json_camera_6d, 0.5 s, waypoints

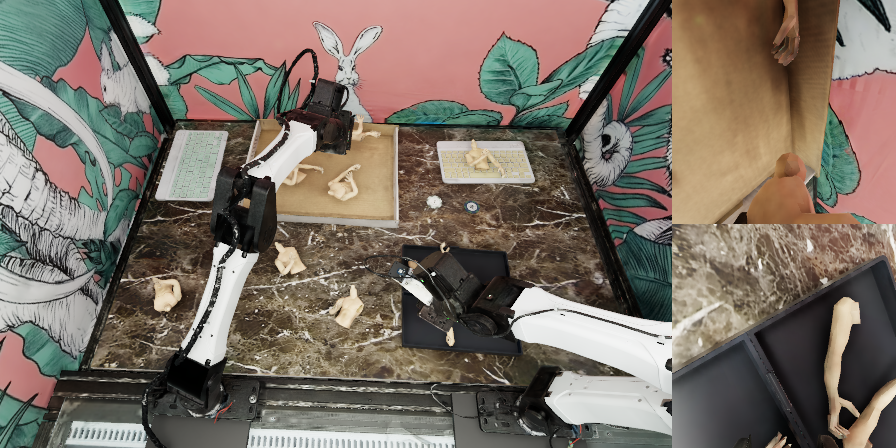R 191 142 814, -12 4 99, 51 -85 10, 29. L 30 -228 1017, 37 -14 92, 12 -97 -20, 30. Camera 831, -1 -54 -84
{"right": {"position": [0.191, 0.142, 0.814], "rotation": [-0.849, -0.523, -0.080, 0.515, -0.851, 0.100], "gripper": 0.029}, "left": {"position": [0.030, -0.228, 1.017], "rotation": [-0.920, -0.185, 0.345, 0.122, -0.973, -0.197], "gripper": 0.030}}

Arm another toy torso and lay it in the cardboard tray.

{"right": {"position": [0.203, 0.120, 0.817], "rotation": [-0.796, -0.599, -0.091, 0.604, -0.796, -0.036], "gripper": 0.029}, "left": {"position": [0.013, -0.211, 1.056], "rotation": [-0.951, -0.108, 0.288, 0.069, -0.988, -0.142], "gripper": 0.000}}
